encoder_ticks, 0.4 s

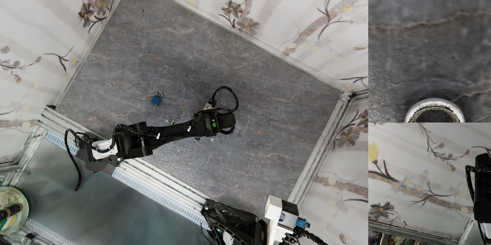R joints 19 61 104 -60 -57 50, 127 -106 520, 20 97 -16, 39 -23 -89, 44. L joints -48 134 108 -65 1 -55, 302 -24 15, 0 3 -100, 11 -99 -3, 31. Camera 234 31 920, 5 2 -100, 48 -87 1
2267,2737,3232,1363,1397,2620,44,1506,3576,3274,1314,2055,1419,31

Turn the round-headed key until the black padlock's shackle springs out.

2267,2737,3232,1363,1397,2620,44,1506,3577,3277,1315,2069,1419,19
